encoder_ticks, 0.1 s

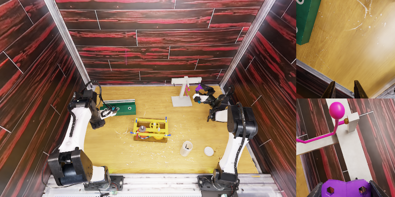R joints -9 121 59 69 -39 -70, 534 -285 188, 87 49 10, 5 -28 96, 64. L joints 7 80 74 -74 1 67, 268 337 183, 19 1 -98, -85 -51 -16, 23. Camera -124 62 885, 63 0 -77, 0 -100 -1
1945,3429,2717,2832,1608,1254,64,2133,2962,2894,1210,2060,2809,23

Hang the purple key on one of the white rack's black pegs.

1950,3449,2744,2824,1607,1255,23,2133,2962,2894,1210,2060,2809,24
